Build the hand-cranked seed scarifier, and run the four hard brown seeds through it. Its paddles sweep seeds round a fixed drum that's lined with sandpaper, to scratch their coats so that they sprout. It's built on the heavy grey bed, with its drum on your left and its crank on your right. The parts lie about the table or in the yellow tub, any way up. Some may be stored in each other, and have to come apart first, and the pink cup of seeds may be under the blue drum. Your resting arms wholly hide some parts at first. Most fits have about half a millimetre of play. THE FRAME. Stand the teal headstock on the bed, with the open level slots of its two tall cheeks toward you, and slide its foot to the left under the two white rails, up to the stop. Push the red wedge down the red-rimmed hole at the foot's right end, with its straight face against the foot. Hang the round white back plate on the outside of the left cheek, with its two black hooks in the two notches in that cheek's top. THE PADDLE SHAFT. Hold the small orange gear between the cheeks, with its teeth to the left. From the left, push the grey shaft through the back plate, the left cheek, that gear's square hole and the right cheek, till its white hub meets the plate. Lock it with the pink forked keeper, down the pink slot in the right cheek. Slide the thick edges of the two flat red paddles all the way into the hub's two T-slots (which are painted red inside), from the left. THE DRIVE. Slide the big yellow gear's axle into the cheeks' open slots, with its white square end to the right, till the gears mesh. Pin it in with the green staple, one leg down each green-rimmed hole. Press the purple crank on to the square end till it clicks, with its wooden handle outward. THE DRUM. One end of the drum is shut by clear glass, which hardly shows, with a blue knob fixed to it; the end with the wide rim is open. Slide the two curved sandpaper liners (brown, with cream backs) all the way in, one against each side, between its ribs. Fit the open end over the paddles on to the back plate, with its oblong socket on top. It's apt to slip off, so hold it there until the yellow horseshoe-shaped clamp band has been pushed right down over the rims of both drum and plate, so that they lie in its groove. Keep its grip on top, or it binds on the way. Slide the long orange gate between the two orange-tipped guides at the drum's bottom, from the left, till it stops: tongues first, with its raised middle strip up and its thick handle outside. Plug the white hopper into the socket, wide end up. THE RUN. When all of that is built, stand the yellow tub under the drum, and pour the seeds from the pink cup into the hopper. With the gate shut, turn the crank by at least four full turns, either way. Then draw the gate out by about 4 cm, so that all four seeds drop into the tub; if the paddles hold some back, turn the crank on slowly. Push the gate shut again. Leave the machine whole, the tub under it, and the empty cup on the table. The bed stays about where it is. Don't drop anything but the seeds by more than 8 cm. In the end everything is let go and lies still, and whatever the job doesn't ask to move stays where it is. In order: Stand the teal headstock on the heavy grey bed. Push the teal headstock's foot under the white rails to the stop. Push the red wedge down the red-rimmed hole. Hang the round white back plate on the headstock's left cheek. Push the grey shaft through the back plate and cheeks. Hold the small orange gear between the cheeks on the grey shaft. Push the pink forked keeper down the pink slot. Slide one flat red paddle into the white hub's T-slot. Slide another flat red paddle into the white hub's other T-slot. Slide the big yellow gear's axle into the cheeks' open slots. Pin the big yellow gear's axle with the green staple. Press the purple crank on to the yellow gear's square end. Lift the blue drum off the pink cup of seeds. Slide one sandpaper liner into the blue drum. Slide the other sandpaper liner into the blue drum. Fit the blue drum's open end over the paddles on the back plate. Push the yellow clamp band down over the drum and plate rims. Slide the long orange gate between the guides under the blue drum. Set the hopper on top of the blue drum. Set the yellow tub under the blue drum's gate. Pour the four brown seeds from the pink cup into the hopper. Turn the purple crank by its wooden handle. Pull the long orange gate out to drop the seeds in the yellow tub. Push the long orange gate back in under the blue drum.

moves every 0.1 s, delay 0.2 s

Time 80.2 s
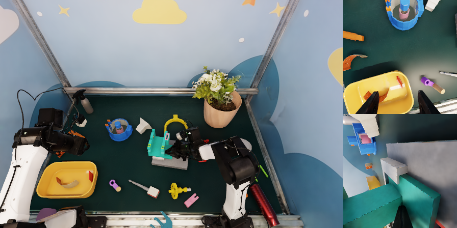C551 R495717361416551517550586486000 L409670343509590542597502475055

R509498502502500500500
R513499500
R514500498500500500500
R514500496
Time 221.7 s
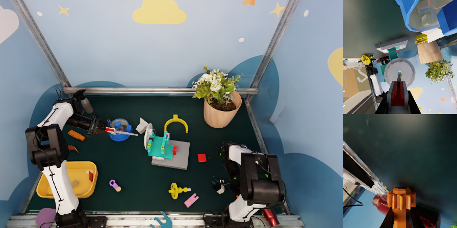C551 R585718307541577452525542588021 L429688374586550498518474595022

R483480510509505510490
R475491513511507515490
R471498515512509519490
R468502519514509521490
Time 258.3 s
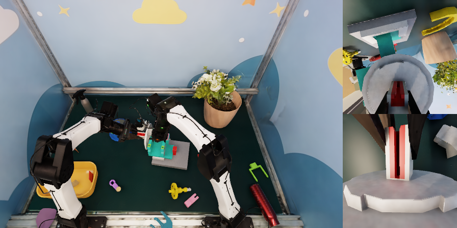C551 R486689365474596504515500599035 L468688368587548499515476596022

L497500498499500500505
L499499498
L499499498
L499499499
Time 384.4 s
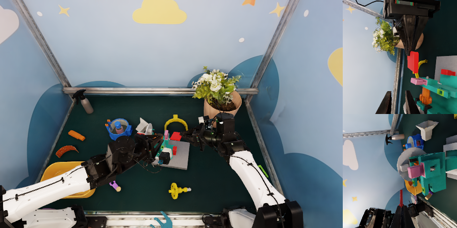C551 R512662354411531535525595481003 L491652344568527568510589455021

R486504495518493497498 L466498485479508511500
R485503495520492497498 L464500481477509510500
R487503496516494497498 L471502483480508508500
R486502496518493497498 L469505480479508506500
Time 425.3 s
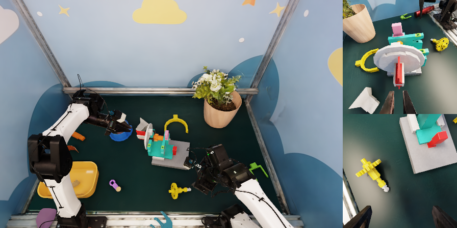C551 R529696322455585528537489592087 L455675368589545495487515402014

R472517485508476504500
R478512490507482504500
R481509492506485504500
R483509493505487503500
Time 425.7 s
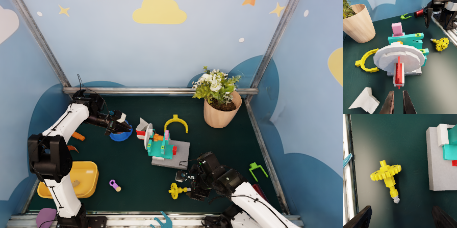C551 R521703316448583521514484598087 L455675368589545495487515402014

R484511491504487502500
R487510491503489502500
R489508493503491502500
R491507494503492502500
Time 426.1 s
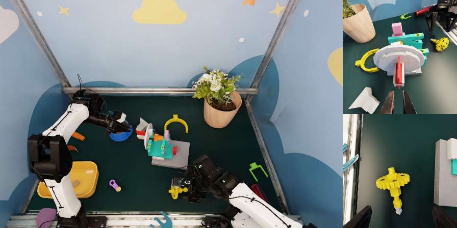C551 R516705314444581518502480598087 L455675368589545495487515402014

R491507493502492502500
R492508493501492501500
R491508492501492501500
R493508493501493501500
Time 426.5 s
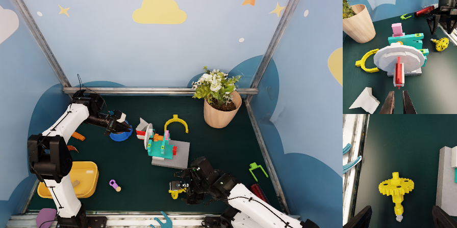C551 R514707313442580516495477597087 L455675368589545495487516402014

R496506494501495501500
R498504496500497501500
R498504496
R499504495
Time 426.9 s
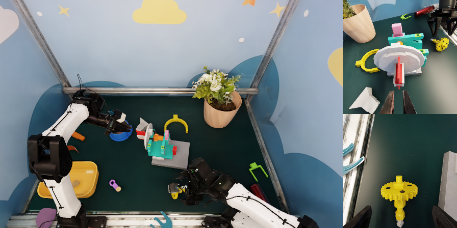C551 R512708312441579514491476597087 L455675368589545495487516402014

R499504495
R499504496
R499502497
hold
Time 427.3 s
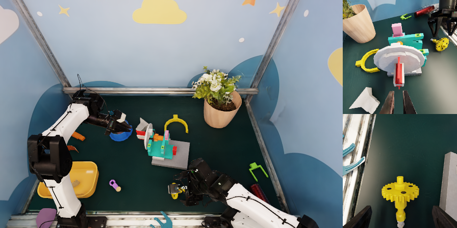C551 R512708311440579514490476597087 L455675368589545495487516402014

hold
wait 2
R495507501
R490513503
R491513503
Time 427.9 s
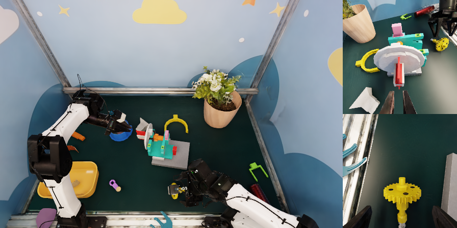C551 R512709311440579513489476596087 L455675368589545495487516402014

R490511507
R490508509502503501500
R490507510503504501500
R492508509502504501500
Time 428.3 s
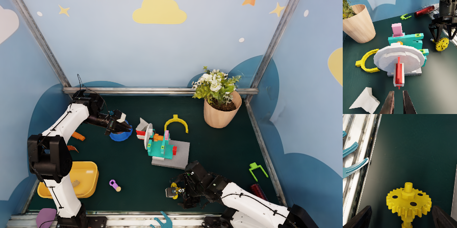C551 R509714310440580509486478596087 L455675368589545495487516402014

R495505509502504501500
R495504509502504501500
R495504508502504500500
R495506507501504500500
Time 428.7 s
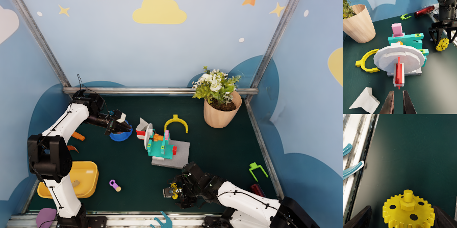C551 R506716311439579510486477596087 L455675368589545495487516402014

R495507507501504499500
R497505507501504499500
R499502507502504499500
R500500507502504500500
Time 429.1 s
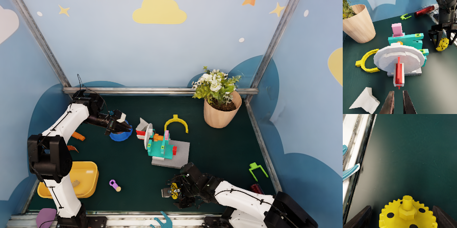C551 R505718311439579510486477596087 L455675368589545495487516402014

R501501506501504499500
R502501505501503499500
R502501505501503499500
R502501504
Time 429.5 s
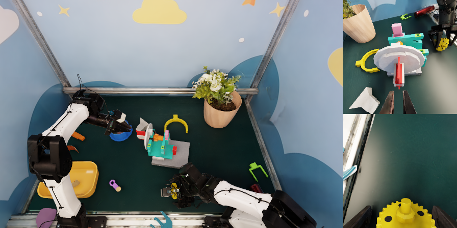C551 R504718312439578511487476596087 L455675368589545495487516402014

R501501503
R501501502
hold
hold
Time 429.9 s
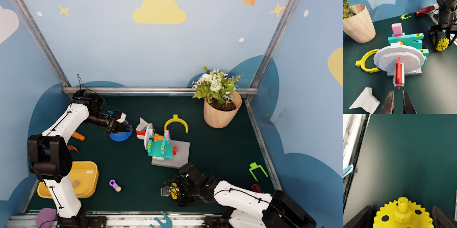C551 R504719312439579513488475596087 L455675368589545495487516402014

hold
R500500500499500500460
R500500500499500500460
R500500500500500500460
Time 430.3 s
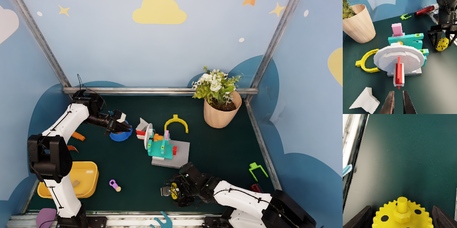C551 R504719313440579513489475596079 L455675368589545495487516402014

R500500499500500500460
R500500499499500500460
R500500500499500500460
hold
